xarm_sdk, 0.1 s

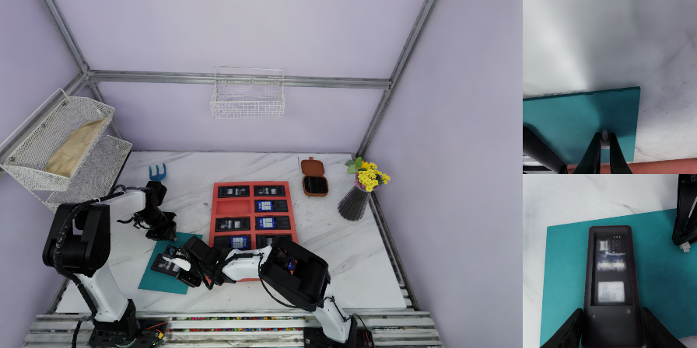R 188 188 22, 16 68 -72, 97 -23 -1, 55. L 300 260 17, -6 -23 -97, 98 -20 -1, 9. Camera -98 -54 862, 65 0 -76, 3 -100 3
right.set_servo_cartesian([188.3, 188.0, 22.3, -179.6, -44.3, 76.5])
right.set_gripper_position(491)
left.set_servo_cartesian([300.2, 259.9, 17.3, -179.3, 13.6, 78.9])
left.set_gripper_position(79)

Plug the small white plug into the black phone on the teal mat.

right.set_servo_cartesian([188.3, 188.0, 22.1, -179.5, -44.3, 76.5])
right.set_gripper_position(363)
left.set_servo_cartesian([297.3, 263.2, 21.7, -179.3, 13.6, 78.9])
left.set_gripper_position(0)
